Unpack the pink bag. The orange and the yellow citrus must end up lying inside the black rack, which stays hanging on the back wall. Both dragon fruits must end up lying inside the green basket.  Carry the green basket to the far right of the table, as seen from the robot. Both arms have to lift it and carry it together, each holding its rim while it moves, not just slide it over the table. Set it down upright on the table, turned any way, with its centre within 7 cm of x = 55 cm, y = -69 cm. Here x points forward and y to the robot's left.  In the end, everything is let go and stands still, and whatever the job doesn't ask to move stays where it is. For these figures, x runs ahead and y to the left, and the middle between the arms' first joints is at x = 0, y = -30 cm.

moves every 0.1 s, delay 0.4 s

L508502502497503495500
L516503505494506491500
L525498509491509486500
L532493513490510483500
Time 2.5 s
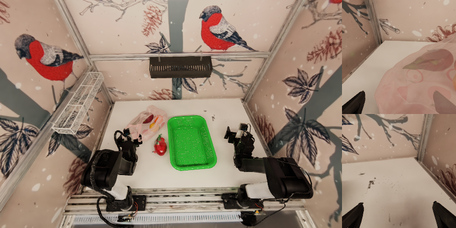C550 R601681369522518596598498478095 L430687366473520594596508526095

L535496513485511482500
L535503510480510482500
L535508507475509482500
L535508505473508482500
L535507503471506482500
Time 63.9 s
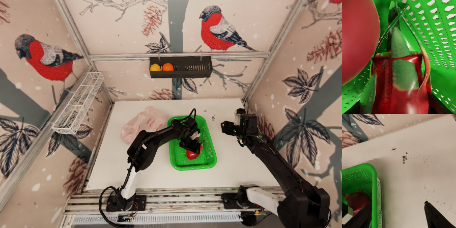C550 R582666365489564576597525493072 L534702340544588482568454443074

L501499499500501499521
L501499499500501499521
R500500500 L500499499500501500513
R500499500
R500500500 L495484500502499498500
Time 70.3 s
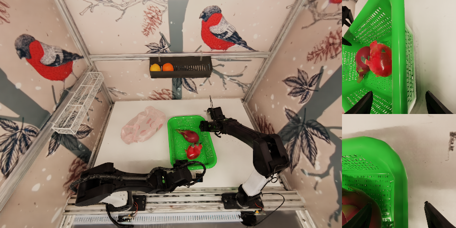C550 R555693380479584550598520508063 L520693314549563560503568427063

R499500499500499501484 L499501500501500501482
R499500499500499501484 L499501500501500501482
R499500499500499500484 L498501500501500501482
L498501501
L498501501
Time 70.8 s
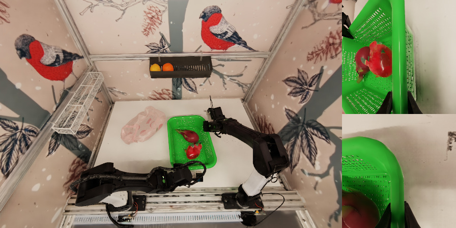C550 R556693381480584550598519507017 L520692314549563560503567426019

L498501501
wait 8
R501491499 L500491501
R503482500 L501482502
R511468504499501500490 L506468507500502501490
R519456508 L512456512501503501490
R537456515500505500490 L524458523501506500490
R552464517499507499490 L534465530500509500490
R564479520499509498490 L543478535500512500490
R568489522498509498490 L547488538499512500490
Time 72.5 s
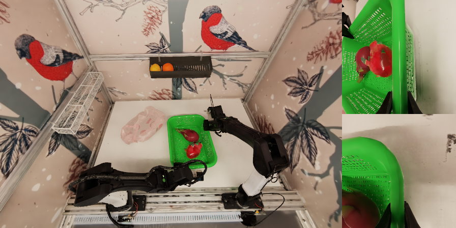C550 R556690382479584550598520507017 L521688315548563561504568426019

R566498524498509498490 L546496540499512500490
R565501526498509498490 L546498541498512500490
R564497526499509498490 L546498542499513500490
R564494527500509499490 L547496543499513499490
R564492527500509499490 L547496543499513499490
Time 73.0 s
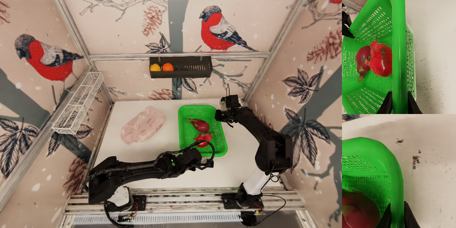C550 R577679391483583553598521498016 L535679328553563557497569427019

R563493526500509499490 L546496542499512499490
R558494524500508499490 L542496539499512499490
R554495522499508499490 L539497536498511500490
R549496519499507499490 L536498533498511500490
R546496517499507499490 L534499531498510500490
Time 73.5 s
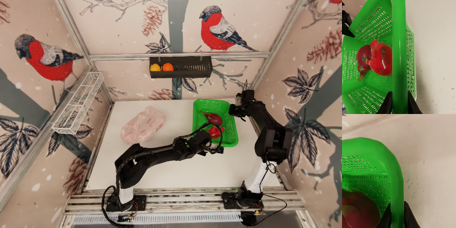C550 R601681402490584553597521486016 L552680344559563550488568428019

R541501514499506499490 L530504526498510499490
R536505513499505499490 L527508524498509499490
R531510511499505499490 L523513521498508499490
R529513509499504499490 L522517518498508499490
R523515507500503499490 L518519515498507499490
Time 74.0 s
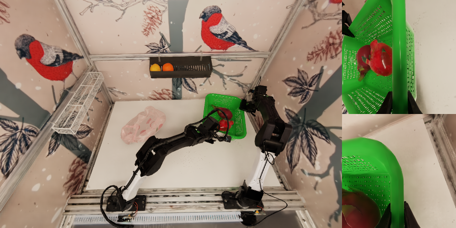C550 R625682413496584554594521474016 L569681362564564543480568430019

R520515507500503499490 L515520513499506499490
R514512505 L511519509499505499490
R509509505 L508517508500504499490
R506504502 L504511505499503499490
R504503500 L503509502498503499490
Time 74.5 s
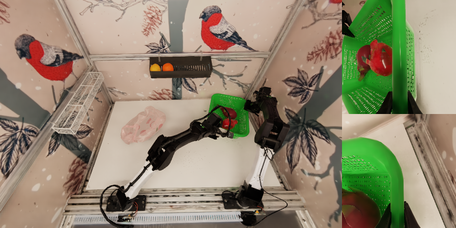C550 R637691418499585553592521468016 L578688370567564537475567430019

R502503499 L502507501498503499490
R502503499 L502506500498503499490
R502503498 L502506500498503499490
R502503498 L502506500497503499490
R502503498 L502506500497503499490
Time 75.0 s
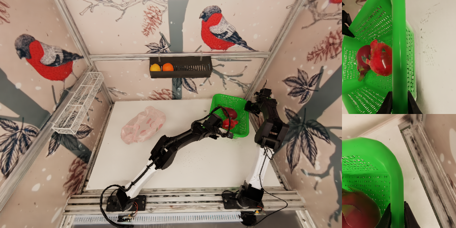C550 R639693420500584555592522467016 L580692373567564538474568432019

R501503498 L501505498497502500490
R499504497 L500505496497502500490
R498504497 L500504495
R498504497 L500504495
R498504497 L500504495
R498504497 L500504495
R498504497498499499540 L500504495498501501540
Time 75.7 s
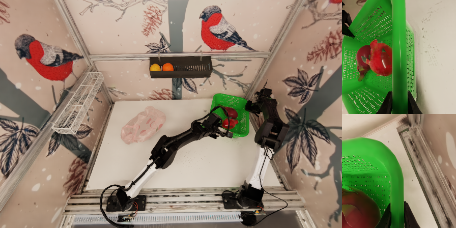C550 R640693420501583555592521467016 L580692374568563537474569432019

R498504496498499499540 L500504495498501501540
R499503498499501500540 L500502497499500500540
R503499503502504502522 L502492502502499498519
R506498503503506502515 L503486505504498497513
R507498503503506502505 L504485505504498496505
R506497504503505502500 L504485505504498497500
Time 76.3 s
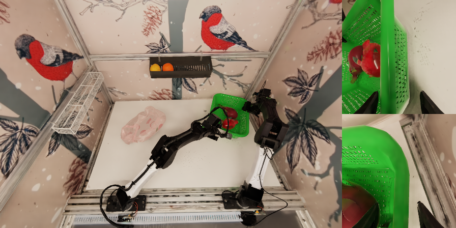C550 R638694418500585552594518471057 L579696372567566532470564429060

R505494505504504501500 L503486505504498497500
R503493505503502500500 L501488505503498498500
R503487498503502500500 L495484501502498499500
R502481491 L488480496
R502468484503501499500 L481469490
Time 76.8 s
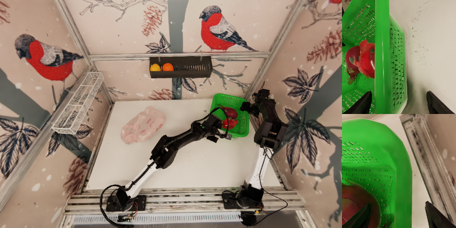C550 R638695418500586552593519469075 L579697372568566532470564430076

R503448480506501498500 L479451488
R504432481509501496500 L487438491504499494500
R504427485511501495500 L493436493505500493500
R503440488509501496500 L497451494504500494500
R501458489506500497500 L497468494502500496500
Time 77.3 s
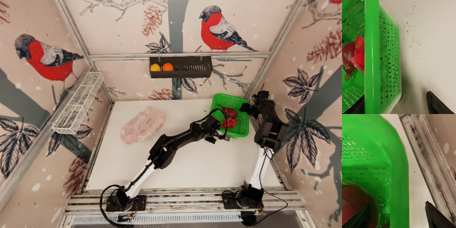C550 R638697416499586550592520467075 L575697370565569532469563429076

R501476491503500498500 L497485495
R501486492 L497492497
R501486494 L498492498
R502484495 L498490498
R502483496 L498490498
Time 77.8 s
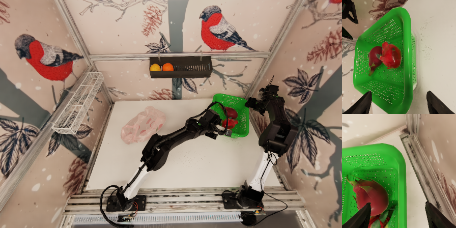C550 R639678412504581559592520467075 L573678368570562536474569432076

R502483495 L498490499
R502484496 L498490499
R501487496 L499491499
R500494497 L499494499
R499501498
R499505499 L499503499
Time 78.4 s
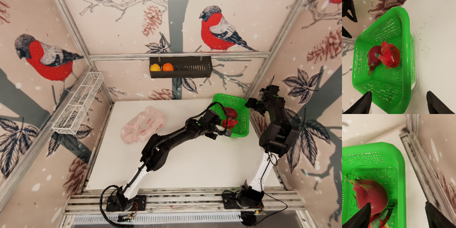C550 R639677411504581559592520467075 L573678368570562536474569432076

R499505499 L500504499
R499504500 L500504499
R499504500 L499503500
R500504501 L500503500
R500503501 L500503500
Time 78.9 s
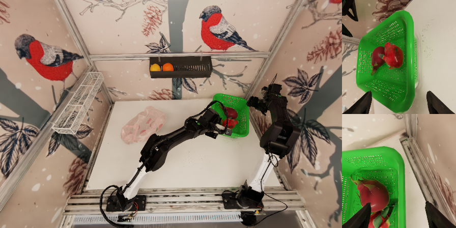C550 R639673411505580560592519467075 L573675368571560537476570432076

R500503501 L500502500
R500503501
R500503501
R500503501
R500502501
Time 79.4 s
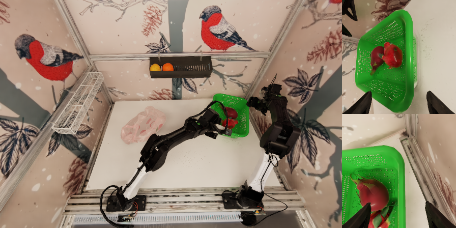C550 R639674410505580560593519467075 L572676368570561536475569432076

R500502501
R500502501
R500502501
R500502501
R500502501
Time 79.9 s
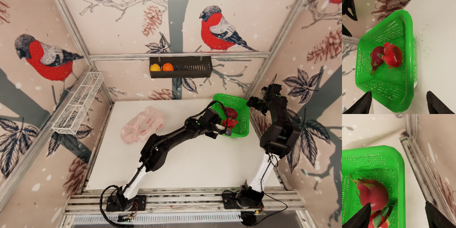C550 R639674410505580560593519467075 L572676368570561536475569432076

R500502501
R500502501
R500502501
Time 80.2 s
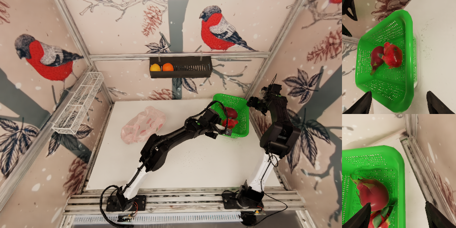C550 R639674410505580560593519467075 L572676368570561536475569432076

done
